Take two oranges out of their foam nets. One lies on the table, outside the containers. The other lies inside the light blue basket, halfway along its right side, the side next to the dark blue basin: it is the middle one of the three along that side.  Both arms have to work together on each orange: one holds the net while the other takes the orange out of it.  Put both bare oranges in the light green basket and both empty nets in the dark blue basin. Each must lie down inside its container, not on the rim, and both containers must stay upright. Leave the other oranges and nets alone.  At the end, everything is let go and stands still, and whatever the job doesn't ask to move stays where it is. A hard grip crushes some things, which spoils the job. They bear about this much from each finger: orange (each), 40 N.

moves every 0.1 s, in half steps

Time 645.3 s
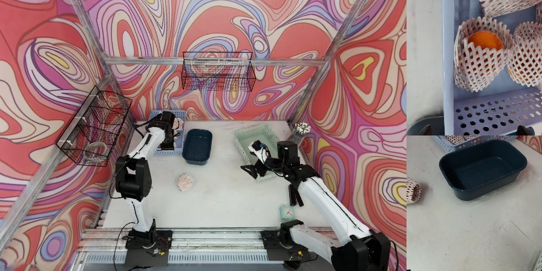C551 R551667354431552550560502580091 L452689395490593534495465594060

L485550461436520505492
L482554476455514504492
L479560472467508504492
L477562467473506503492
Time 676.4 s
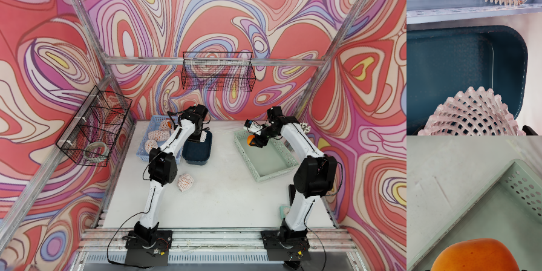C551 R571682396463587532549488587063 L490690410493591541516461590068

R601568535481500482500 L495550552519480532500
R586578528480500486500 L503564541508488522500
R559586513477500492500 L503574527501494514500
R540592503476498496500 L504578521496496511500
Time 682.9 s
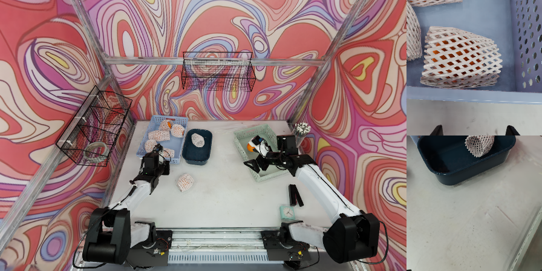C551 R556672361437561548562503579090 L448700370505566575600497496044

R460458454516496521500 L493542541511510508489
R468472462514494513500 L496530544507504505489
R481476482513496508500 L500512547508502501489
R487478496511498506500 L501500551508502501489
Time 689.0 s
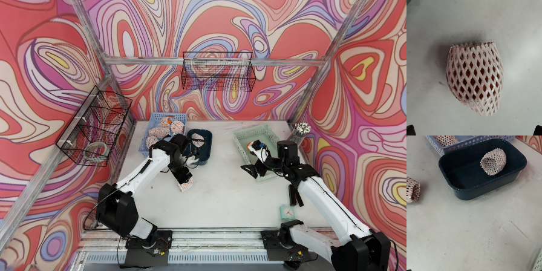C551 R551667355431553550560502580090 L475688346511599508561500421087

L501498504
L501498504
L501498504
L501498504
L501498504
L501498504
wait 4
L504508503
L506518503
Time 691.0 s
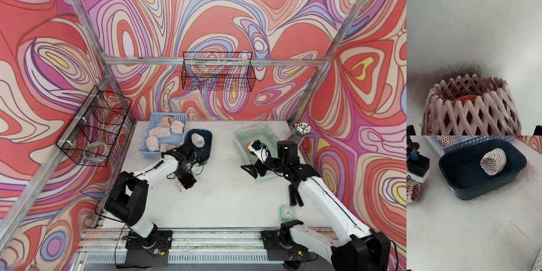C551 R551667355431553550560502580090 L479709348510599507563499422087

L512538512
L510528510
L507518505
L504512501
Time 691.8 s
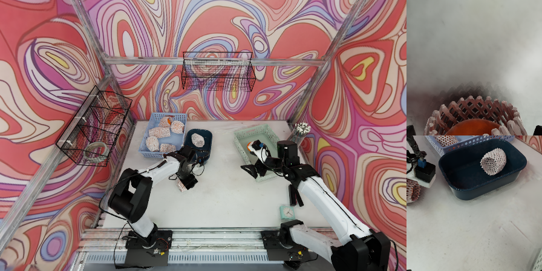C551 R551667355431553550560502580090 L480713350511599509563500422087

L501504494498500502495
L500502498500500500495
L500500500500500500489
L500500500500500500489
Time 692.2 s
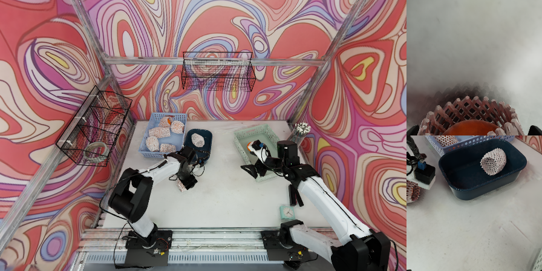C551 R551667355431553550560502580090 L480714349511599509563500422077

L500500500500500500489
L500500500500500500489
L500500500500500500489
L500500500500500500489
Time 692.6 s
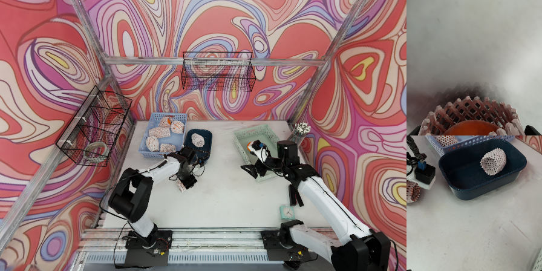C551 R551667355431553550560502580090 L480714349511599509563500422072

L500500500500500500489
L500500500500500500495
L500498500500500500495
L500498500500500500495
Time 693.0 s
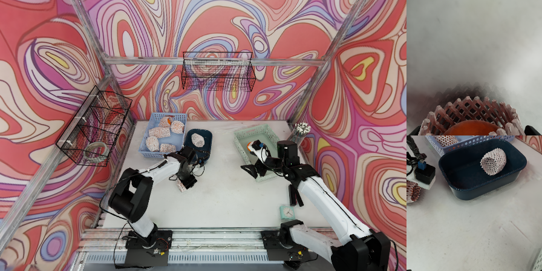C551 R551667355431553550560502580090 L480714349511599509563500422072

L500498500500500500505
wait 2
L487496481491498506490
L474492463483498515490
L465466455476496522490
L463438449471496527490
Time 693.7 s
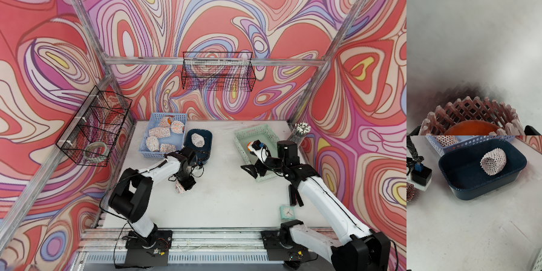C551 R551667355431553550560502580090 L478712345506600502564498423072

L475398469475492524490
L485376481480488521490
L502378500488472510490
L516392513493458503490
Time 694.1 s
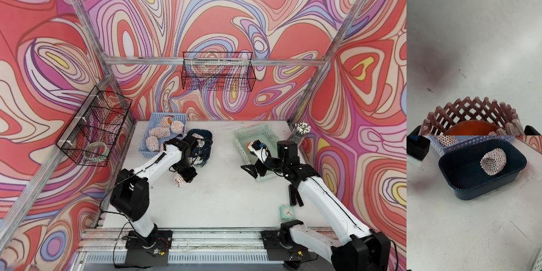C551 R551667355431553550560502580090 L479694348502600499570498428072

L527422531499438492490
L538444548505424483490
L540460550506412479490
L539466554509408475490
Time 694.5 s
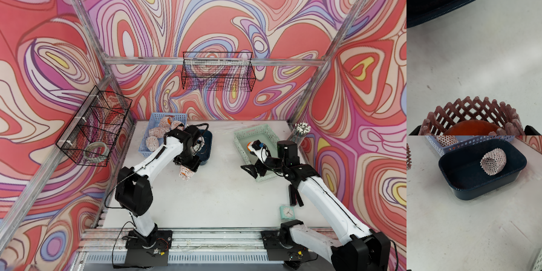C551 R551667355431553550560502580090 L485685355507600503590495456072

L541466556511406474490
L542464558511406472490
R501494504504500501500 L546462563510406467490
R502488511508502501500 L549462564508408465490
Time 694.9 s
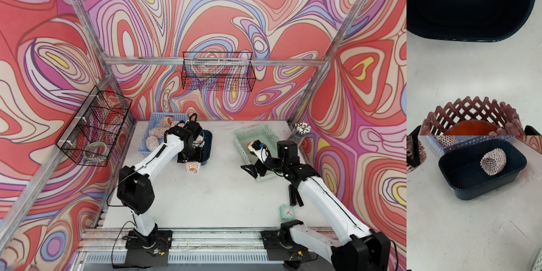C551 R551667355431553550560502580090 L489682361513599511599488494072

R494474523522500502500 L549464564505410460490
R487460536536500502500 L551466566502412458490
R465450547558494504500 L549468568500412453490
R446448549575490503500 L548468570500412453490
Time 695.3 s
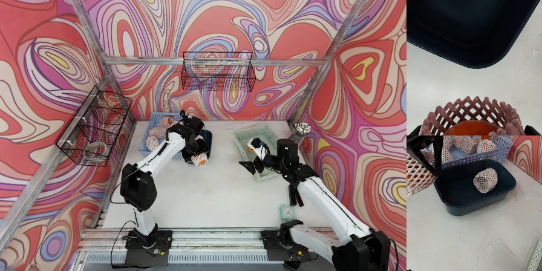C551 R548662359429543556558490581090 L496680369523595519587471541072

R425466545583484503500 L546466571502414454490
R411476543589480502500 L542464573502414454490
R412496537579480502500 L539466568504424458490
R419508530569480502500 L534468559505432462490
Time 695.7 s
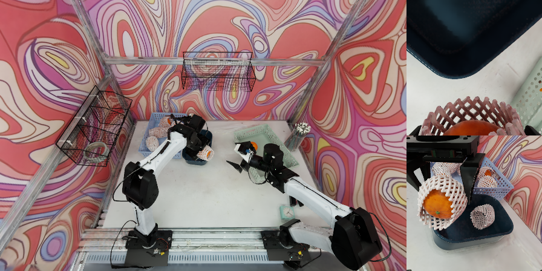C551 R533665364421525557547464581090 L500679376529592528558460571072

R442520520545486500500 L529474544505454472490
R457534511523490498500 L521478532505472483490
R479522504513496498500 L514482523506486489490
R494512501508500499500 L513482521507494493490
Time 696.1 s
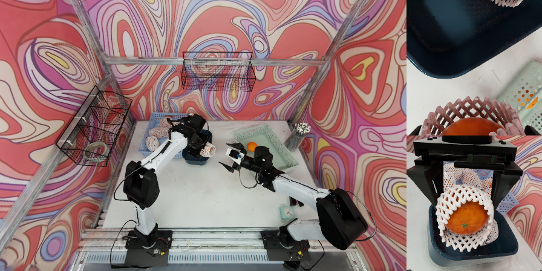C551 R526670366418520553541455580090 L502679379531590530544458580072

R502506500508502499500 L513478519509498494490
R504506499506502499500 L511478518509498494490
R505510497 L511478518509500494490
R505514497 L509480516509500496490
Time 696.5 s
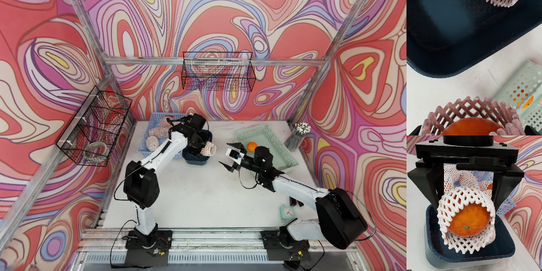C551 R526669366418519554541454578090 L502678380532589532542456579072

R503510496 L508486512507500497490
R502504498 L503492507
hold
hold
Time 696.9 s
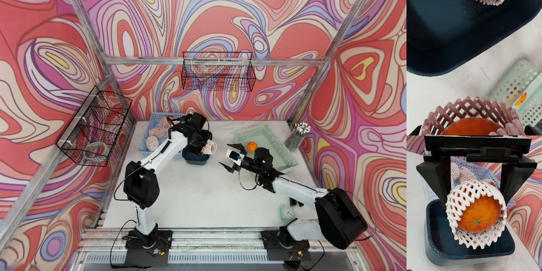C551 R526670365418519555541453578090 L503677381533588534542454578072

hold
R497500506500502502500
R496498513500504502500
R480498523498506502500
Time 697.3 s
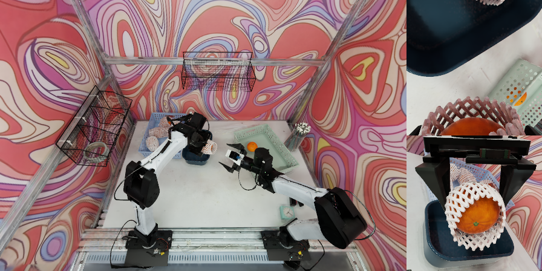C551 R526670366418518555542452577090 L503677381533588534542454578072

R464498530495506503500
R449490537497504504500
R441480544499502506500
R443480545501502506500
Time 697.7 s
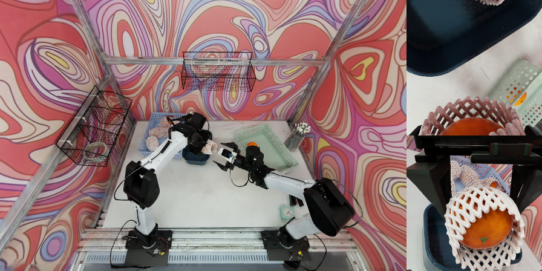C551 R518673370419521555541454578090 L503677381533588534542454578072

R446484541501502506500
R453490534499500506500
R457490533
R467488527
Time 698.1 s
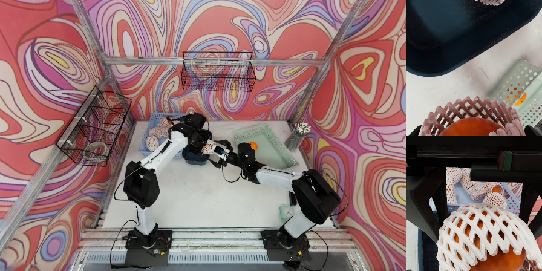C551 R510675374419521554541454579090 L503677381533588534542454578072

R472486521501500504500
R481484515
R488482512
R492484511
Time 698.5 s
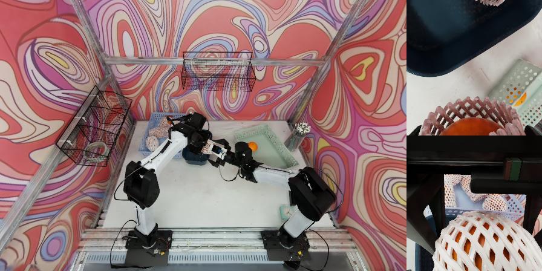C551 R508675375418521554540454579090 L503677381533588535542454578072

R492484509
R492484509499500504495
R492484509499500504495
R493488507499500504489
R497498504498500502489
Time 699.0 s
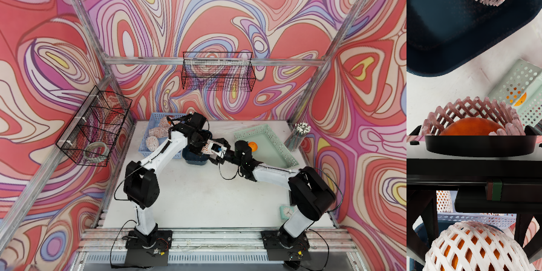C551 R508673376418519554541454579079 L503677381533588535542454578072

R498504502498500500489
R500502502498500500489
R500500500500500500489
R500500500500500500489
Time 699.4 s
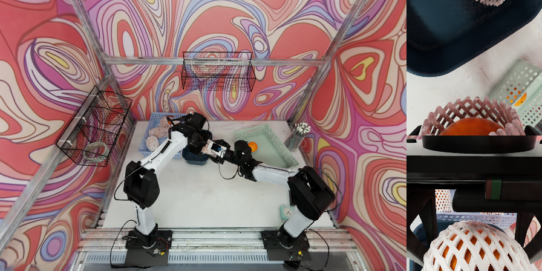C551 R507673377418519554542455579066 L503677381533588534542454578072

R500502500500500500489
R500502500498500500495
R500502500500500500495
R500500500500500500495
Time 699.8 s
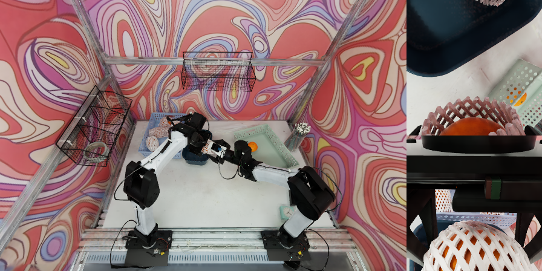C551 R507673377418519554542455579066 L503677381533588534542454578072

R500502500500500500505
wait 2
R507498495491502506500
R514494488481506513500
R521492484493502505500
R528492479507498495500
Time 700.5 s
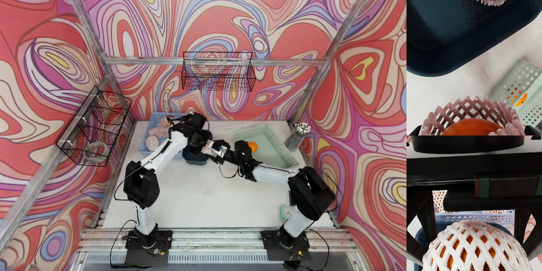C551 R508673376418519554544460580066 L503677381533588534542454578072

R535488474521494487500
R536486472528490481500
R538484470514494490500 L497498506
R538484468498498502500 L492498509
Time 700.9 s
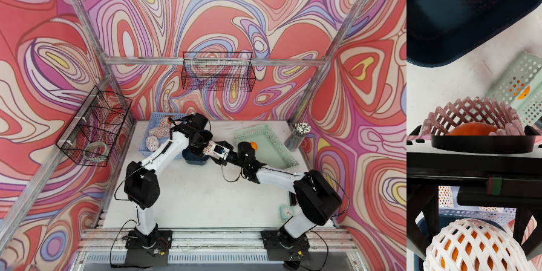C551 R511672374419520555541453578066 L506676379535588532543454578072

R543482463490500508500 L486500512504496503490
R548478460485502514500 L479502516503492505490
R557474453495498507500 L471502523505490507490
R564468451504494503500 L460502529506486509490
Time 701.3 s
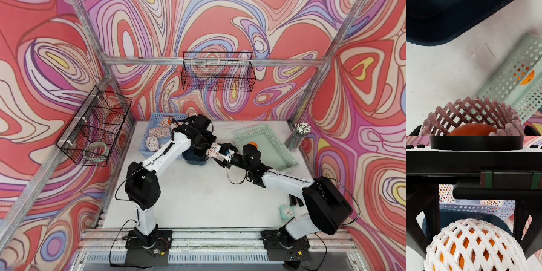C551 R516671370419520556543456579066 L512676375542587526546454576072

R563470453506494501500 L449504537510484514490
R557472453506494499500 L435510547511478518490
R536484468504494499505 L452510532506484513490
R518508477499494496500 L502506498
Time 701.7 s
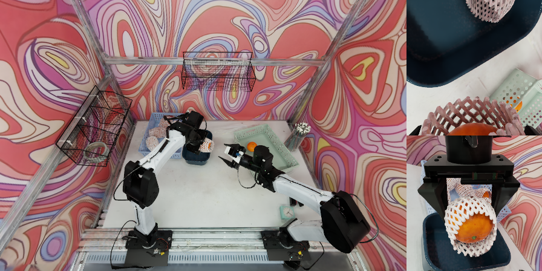C551 R523663365418516555544454577058 L500676384530588537539453579072

R500500500500500500505 L528506483498510498490
R500500500500500500505 L526504482497510495490
R502498500502500500505 L514504488497506495490
R504494501502500500505 L507504493497504495490
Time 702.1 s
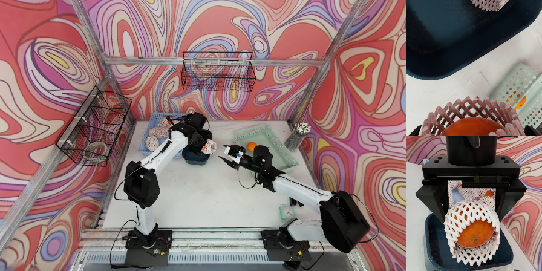C551 R523664365418517555543455578051 L503676382531588536541454578072

R504494501502502500505 L505502497
R504494503502502500505
R504494503502502500505
R504494501502500500505
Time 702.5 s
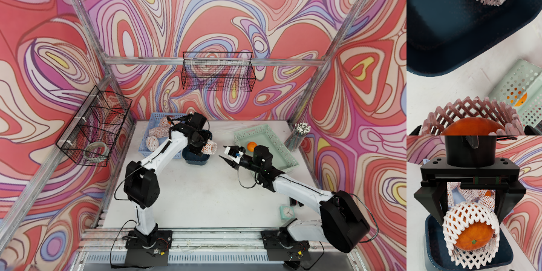C551 R523664365418517555543455578044 L503677381533588534542454578072

R504494501502500500505
R504494501502500500505
R502494500502500500505
R502494500502500500505
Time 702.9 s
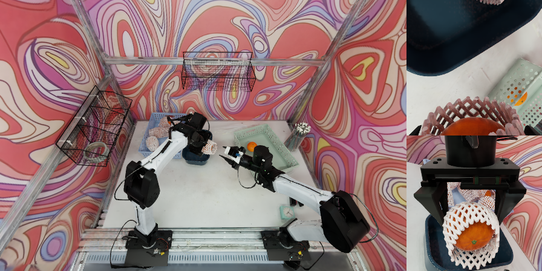C551 R523664365418516555543455578037 L504677381533588534542454578072

R502494500502500500505
R500494500502500500505
R500494500502500500505
R502494500502500500505
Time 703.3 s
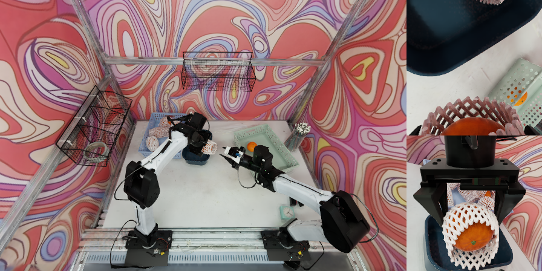C551 R523664365418516555543455578030 L504677381533588534542454578072

R500496498502500500505
R500496498502500500505
R502498498502500500505
R500498498500500500505
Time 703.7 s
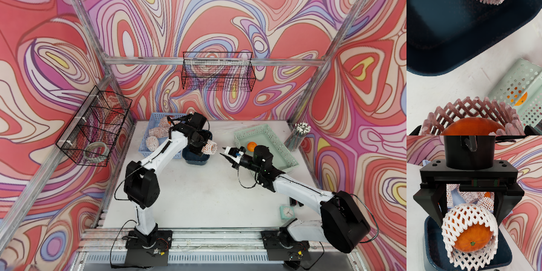C551 R523664365418516555543454578023 L504677381533588534542454578072

R500500500500500500505
R500502500500500500505
R500502500500500500505
R500502500500500500505
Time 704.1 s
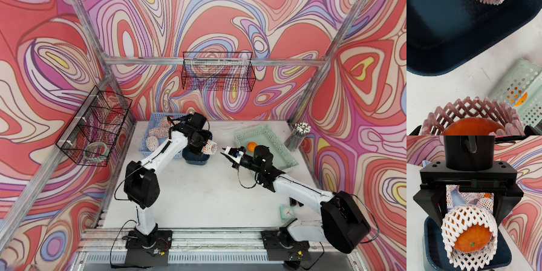C551 R523663365418516555543454578016 L504677381533588534542454578072

R500502500500500500505
R500502500500500500505
R500502500500500500505
R500502500500500500505
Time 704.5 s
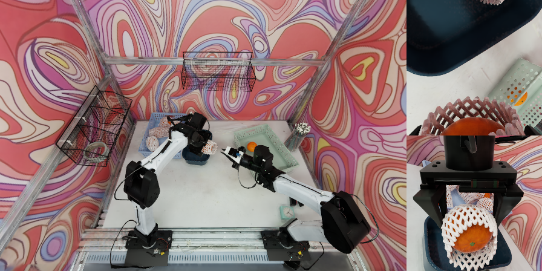C551 R523663365418516555543454578009 L504677381533588534542454578072

R500502500500500500505
R500502500500500500505
R500502500500500500505
R500502500500500500505
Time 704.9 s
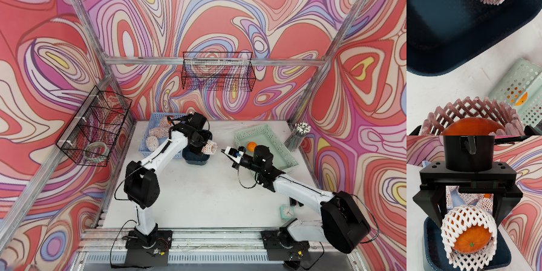C551 R523663365418515555543454578001 L504677381533588534542454578072

R500502500500500500505
R500504500498500500505
R500504500
R500504500
R500504500498500500540
R500504500498500500540
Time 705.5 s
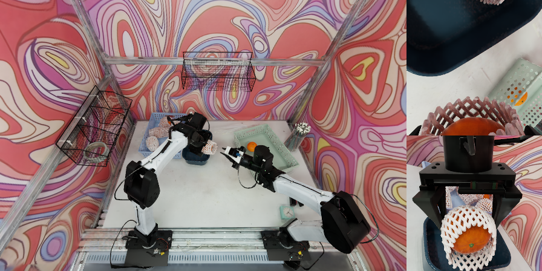C551 R523663365418515555543454577017 L504677381533588534542454578072

R500504500498500500540
R500504500498500500540
R500504500498500500540
R500504500498500500523
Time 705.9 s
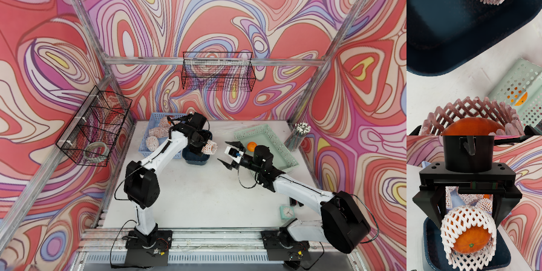C551 R523663365418515555543454577086 L504677381533588534542454578072

R500504500498500500508
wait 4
R500500500500500500500
R500496500
R498494502506500503500
R495490503508498503500
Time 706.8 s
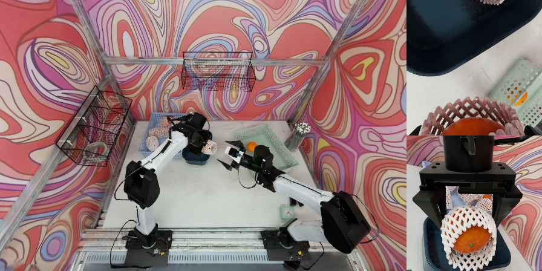C551 R523663365418515555543454577090 L504677381533588534542454578072

R490498512509498504500
R486508520509498504500
R479520529508498503500
R474522532508500503500
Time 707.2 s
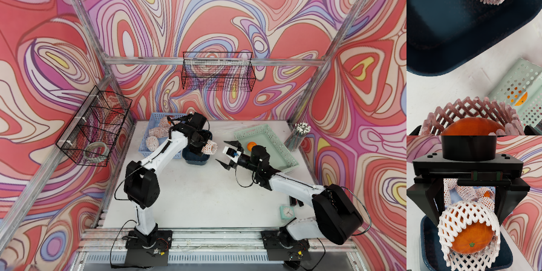C551 R521668368418515555543454577090 L504677381533588534542454578072

R468514533506500501500
R461504534506500503500
R453486534508500503500
R448484531509500504500
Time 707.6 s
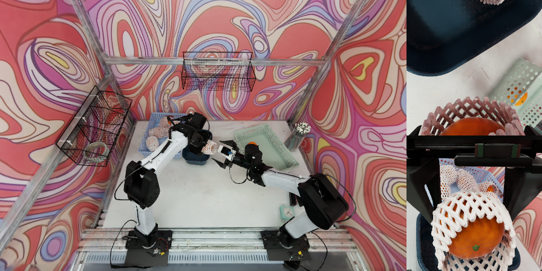C551 R517673373418518555542455578090 L504677381533588534542454578072

R448486527508500503500
R453488526506500503500
R462486520506498503500
R469486515505498505500
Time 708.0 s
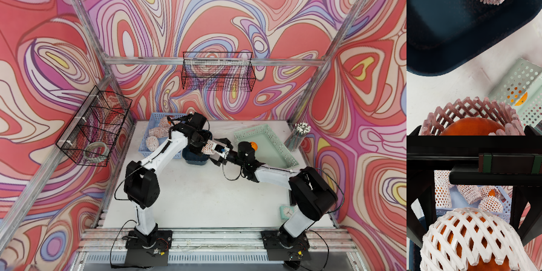C551 R511674377418518554542454578090 L504677381533588534542454578072

R478486508505498505500
R481488505506498503500
R486484501506498503500
R486480501506498503500
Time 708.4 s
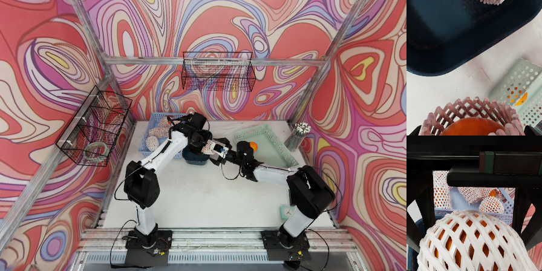C551 R510674377418518554542454579090 L504677381533588534542454578072

R487482502506498503500
R487484502506498503500
R490488500
R494494501
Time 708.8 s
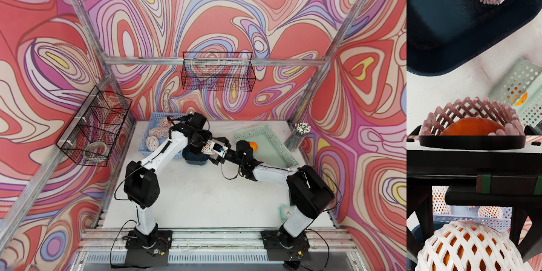C551 R508672377417516553541453578090 L504677381533588534542454578072

R498498502
hold
hold
hold
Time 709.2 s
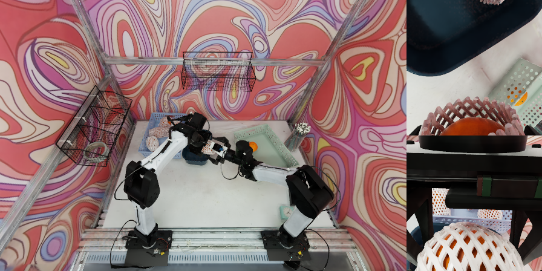C551 R508672378417515553541453578090 L504677381533588534542454578072

hold
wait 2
R500500500500500500495
R500500500500500500495
R500500500500502500489
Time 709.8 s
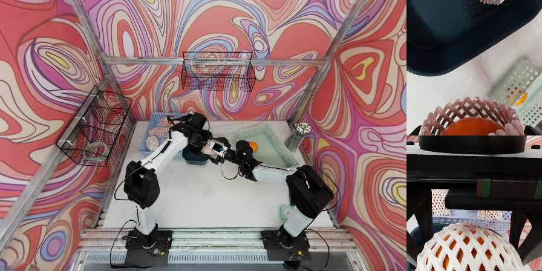C551 R508672377417515553541453578084 L504677381533588534542454578072

R500500500500502500489
R502500500500502500489
R504500503500502500489 L499504496
R504500503500502500489 L497506495
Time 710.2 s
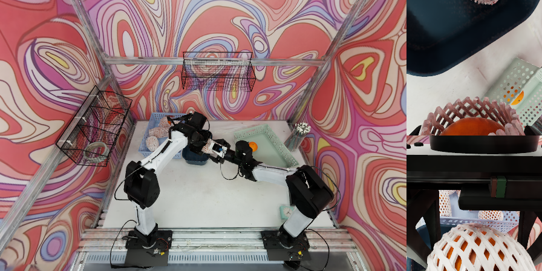C551 R508672377417515553541453578068 L504676382533587536542452577072

R504498503500502500489 L495508493
R504500503500502500489 L499506494
R502500500500500500489 L499506494
R502500500500500500495 L499506494
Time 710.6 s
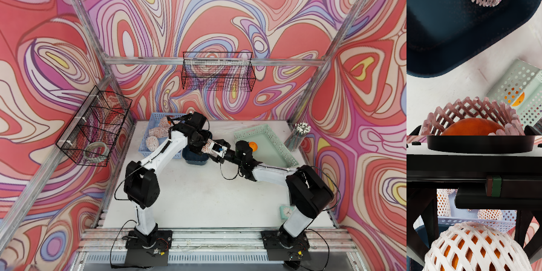C551 R508672377417515553541453578066 L503676382533587536542453578072

R502500500500500500495 L499506494
R502500500500500500495 L499506494
R500500498500500500505 L499506494
L497506493
L497504495
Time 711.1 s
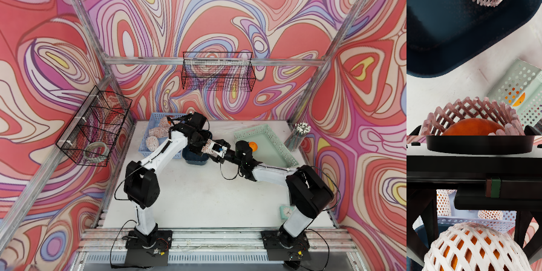C551 R508672377417516553541453578066 L503676382533588535542453578072

L497504495
L499502496
L499502496
L499500496
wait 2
R500496500
R500496500
R500496500
R502496500
R502496500
R500496500
